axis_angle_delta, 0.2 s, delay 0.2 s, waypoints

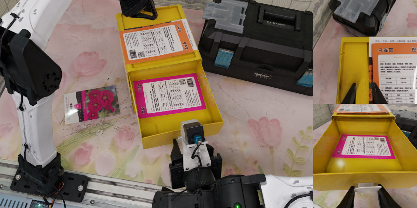R 102 -34 192, 84 32 -43, 36 -93 1, 38. L 414 94 262, 24 -53 -81, -93 -37 -3, 25. Camera -107 0 744, 47 7 -88, 16 -99 1

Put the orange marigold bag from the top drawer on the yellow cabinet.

right position: 0.0 0.0 -0.1; rotation: -0.83 0.19 -0.52 0.5; gripper: 2.7
left position: -0.2 0.0 0.7; rotation: -0.18 -0.95 -0.26 0.5; gripper: 2.6
